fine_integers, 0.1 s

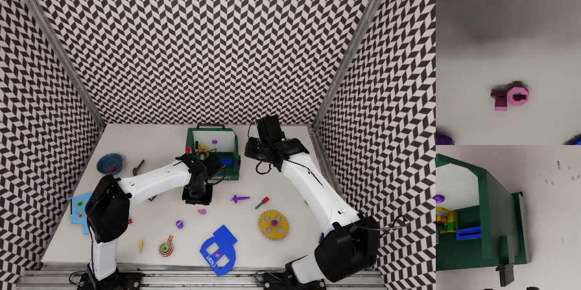R 386 -178 244, 62 18 -76, -10 -94 -31, 20. L 257 17 85, 2 -2 -100, -8 -100 2, 36. Camera -109 -52 870, 64 0 -77, 0 -100 0
38618,-17847,24362,-27056,2950,-9295,1974,25722,1651,8539,31196,-1307,330,3570

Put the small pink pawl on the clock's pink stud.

38593,-17855,24342,-27066,2951,-9280,2020,25552,1950,5870,31258,-1754,183,3712
